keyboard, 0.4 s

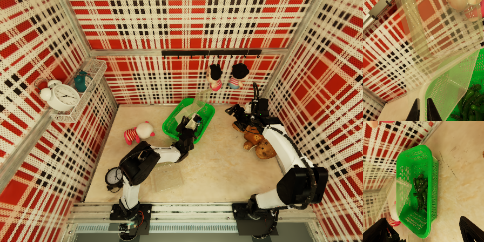R 275 624 534, -39 63 67, 62 72 -31, 94. L 18 654 551, -7 -1 100, 82 57 7, 12. Camera 871, 0 78 63, 100 1 0

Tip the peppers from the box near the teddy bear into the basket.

L> d15 r38 s28 k8 q1 l13 x3
